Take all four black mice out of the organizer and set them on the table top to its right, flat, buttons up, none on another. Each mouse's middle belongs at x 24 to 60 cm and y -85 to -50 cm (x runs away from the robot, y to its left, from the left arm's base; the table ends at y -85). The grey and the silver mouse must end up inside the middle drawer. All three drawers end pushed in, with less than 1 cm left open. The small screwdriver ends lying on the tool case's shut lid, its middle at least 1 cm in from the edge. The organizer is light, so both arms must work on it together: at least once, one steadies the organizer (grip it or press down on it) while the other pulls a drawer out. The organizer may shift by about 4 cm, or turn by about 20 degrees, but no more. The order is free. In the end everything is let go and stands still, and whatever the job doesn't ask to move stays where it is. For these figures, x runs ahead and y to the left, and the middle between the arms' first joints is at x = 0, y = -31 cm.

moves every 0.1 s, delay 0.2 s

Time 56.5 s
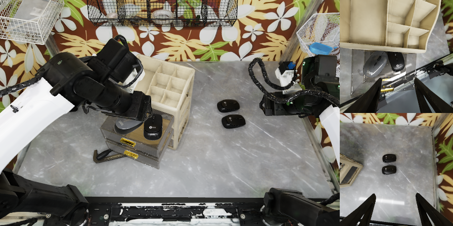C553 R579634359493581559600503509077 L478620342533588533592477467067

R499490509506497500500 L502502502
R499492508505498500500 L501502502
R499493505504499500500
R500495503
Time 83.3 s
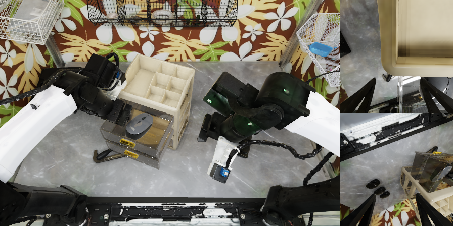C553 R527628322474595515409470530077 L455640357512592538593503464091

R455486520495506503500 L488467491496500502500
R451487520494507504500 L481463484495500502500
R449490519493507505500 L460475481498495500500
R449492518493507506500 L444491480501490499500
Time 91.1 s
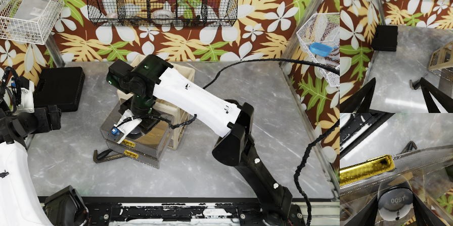C553 R473646345475597502423479560062 L405629347490565575599500514091

R502500499
R502500499
R502492499501500501490 L509499497499500498500
R502485500502500504490 L518498493498500497500
R501475499504500507490 L535494486496501493493
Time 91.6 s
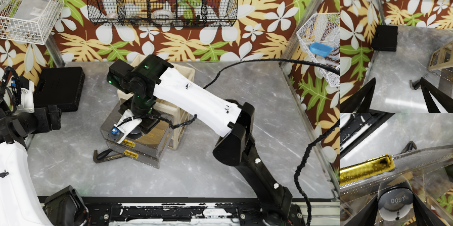C553 R473646345475597502423479560062 L405629347489565575599500514091

R500465499506500510490 L547491480494500491493
R495452498508500514490 L549487476494500490491
R491442497510500518490 L545486473494499491495
R488434495512500521490 L536491473493498493492
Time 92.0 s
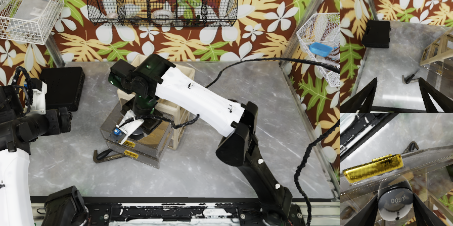C553 R475644344475597501423480560062 L417628344498569572600495507084

R486427493514500524490 L531494474493499495495
R498430484513498522490 L525494475496499498493
R512437476511496517490 L521494477498500500500
R534455472508496510490 L518495480500501501495
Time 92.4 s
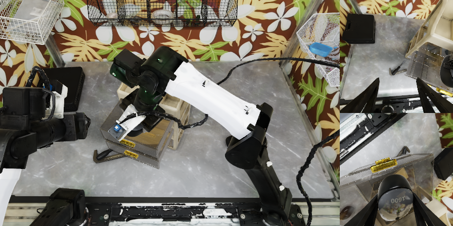C553 R475632341465593506425468558062 L434626337511573568599488497075

R545468472506495505490 L515495483502501502500
R556483477504497502490 L513496485503502504500
R558488482504498501490 L513496486505503504500
R562495486503500501490 L514498487506503505500
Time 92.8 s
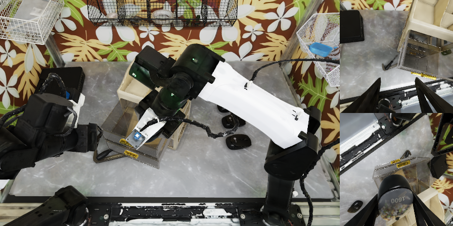C553 R489623330462592506424465555062 L445626330518575564598490484070

R563497490502501502490 L517502489507504505500
R560499491502502502490 L523509488508504505500
R555500490503502503490 L527515488509504505500
R540499491503501503490 L529519497509502504500
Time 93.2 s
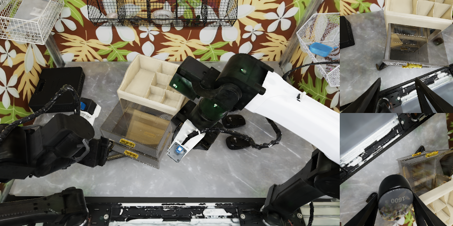C553 R512625323468595504423471557062 L454627323526573563594494468070

R529498494504501503490 L528518509509499502500
R511494499504500504490 L523509524509496498500
R501494503504499504490 L522501531508498496500
R495492505504499504490 L522495539510500496500
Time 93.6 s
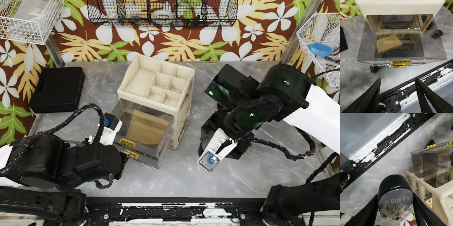C553 R528627319470595504425473560062 L463635321526572564592501461070

R494492506504499505490 L526495541510504496500
R494492506504499505490 L529495546512505497500
R494492506505499505490 L531494549514506497500
R494492506505499504490 L531494549514506497500
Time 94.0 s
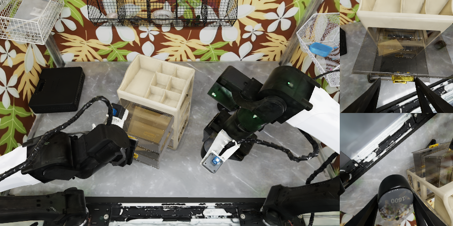C553 R529627318470595504424474560062 L467636333525566571594499467070

R495492505504499504490 L531492547514506496500
R497494504503500503490 L528488541513506495500
R498494504503500502490 L526486535513505494500
R498495503 L523486527511505494500
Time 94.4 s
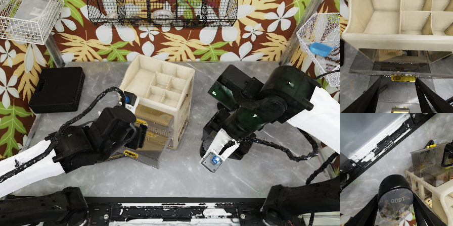C553 R528627319468595505424471559062 L473638347526560576594502466070

R499496502 L519486523510504495500
R500499501 L514486515508503496500
L510489510506502497500
L507490505505502497500
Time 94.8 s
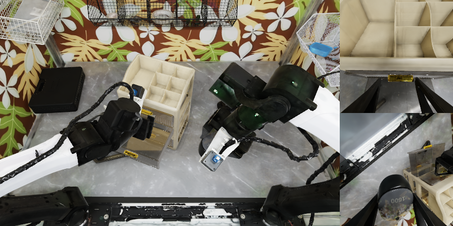C553 R527625320466594507425469558062 L478638355529554579593502464070

L506491504504502497500
L506492504504501497500
L506491504504501497500
L505492504503501497500
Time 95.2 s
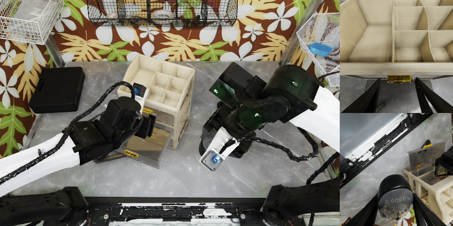C553 R527625320466594507425468558062 L479637356530553580593503463070

L504492503503501498500
L503494502
L502496501
L501498501
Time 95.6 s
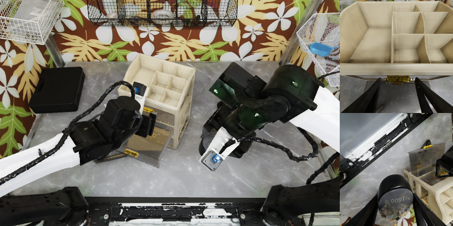C553 R527625320466594508425468558062 L480636357532550580593502462070

hold
hold
hold
hold
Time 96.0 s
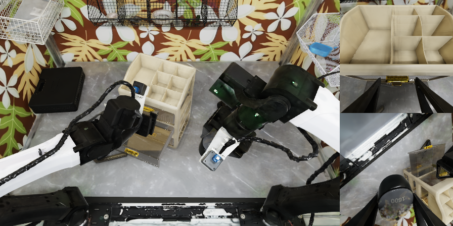C553 R527625320466594508425468558062 L480635357532549581593502462070

R493501502499499500490 L497499492
R485501505499498500490 L493497484
R468503510499495500490 L477497477498499502500
R453504514498492500490 L459500474496497504500
R439506515499490501490 L437511483491493509500
R431507514500488502490 L424523492487491513500
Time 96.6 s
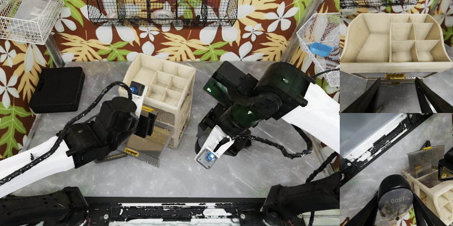C553 R523626321467594506423470557062 L479631354535545582592500460070

R427507511501487503490 L421531496483490514500
R426507510501488504490 L427532492482493513500
R427509512502489505490 L437530487482494509500
R428511513502490505490 L443525484484495505500
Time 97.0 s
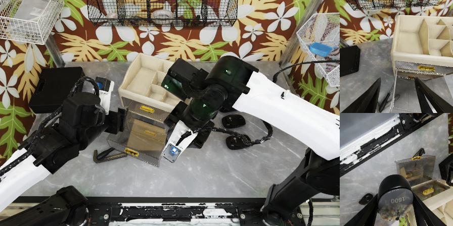C553 R502629326467594503418470549062 L454629355519549585597502476070

R431513517503492506490 L449519482486495502500
R433514521503494506490 L452515483488494500500
R443515527503496506490 L456513482490494498500
R450514532503498506490 L457511483492493497500
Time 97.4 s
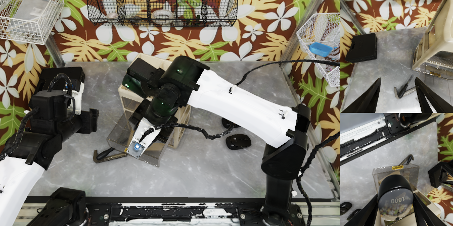C553 R480632331463593503416465541062 L431634354503559580600505493070

R465513529502499505490 L459511483493493496500
R475511525501500504490 L461510484495493495500
R487509516 L472509487496495495500
R491506508 L481507489497498495500
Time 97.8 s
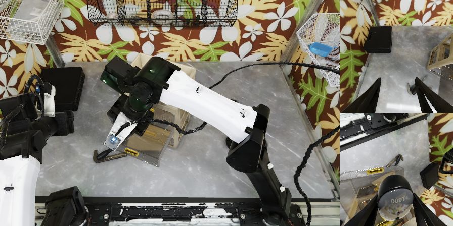C553 R465636340458590506418459539062 L411636351489563577599504510070

R494505502 L497505493497502496500
R495506501 L505504495497504496500
R495507501 L510503496498504497500
R496509500498498499490 L510502496498503497500
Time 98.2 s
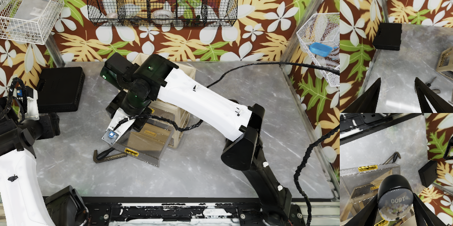C553 R463635343456589508419457540062 L402638348484564575598503518070

R496508500 L509503495498502496500
R498505500 L508503495498502496500
L507503495498502497500
R501499500 L506502496498501498500
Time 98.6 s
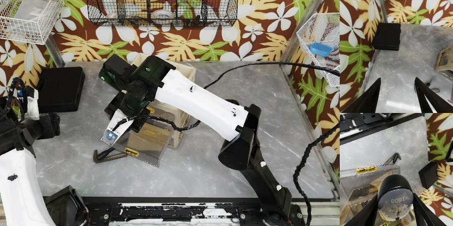C553 R462637343456590506418458539062 L402638348486564576599502516070

R502499500 L504501497
R502500500 L501500498
hold
hold
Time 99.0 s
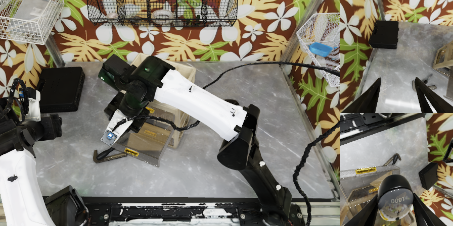C553 R462637343456590505418458538062 L404638347489565575599501514070

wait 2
R503508505499500498490
R506516511498500496490
R507528514497500493490
R507539514495500490490
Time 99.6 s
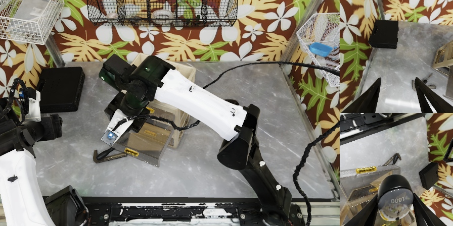C553 R462638343456590505418458539062 L404639347489566575599500514070

R505547509494499488490
R503545503494498488490
R502531500496498492490
R501521499497499495490
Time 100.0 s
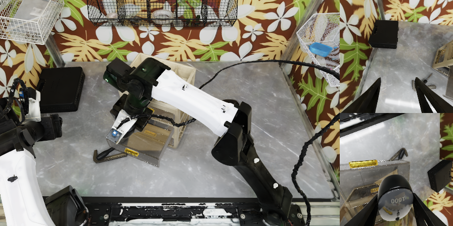C553 R464649348465594502415468541062 L404639347489566575599500514070

R502517499498499497490
R502520499498499497490
R502520499498499497490
R499513500
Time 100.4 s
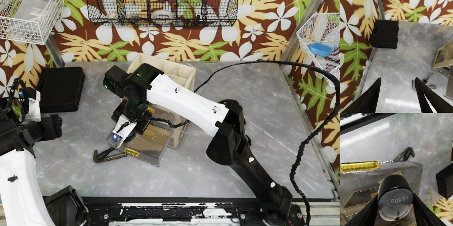C553 R465656348470596498413474541062 L404639347489566574599501514070

R497509501
R498510500
R499509500
R499504500
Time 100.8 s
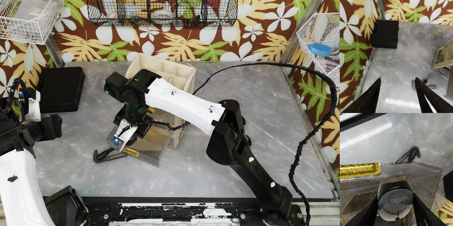C553 R465661348473596497412477542062 L404639347489566574599501515070

R498497500
R498496500
R498496500
R499496500
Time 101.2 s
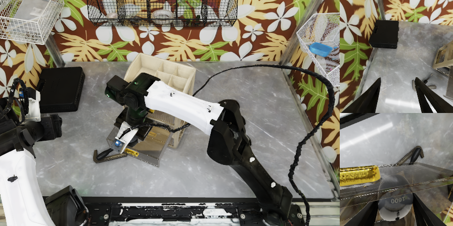C553 R465664348474596496412477542062 L404638347489566574599501515070

R501495499501500501514
R502493499501500501512
R502493499501500501511
R503495498
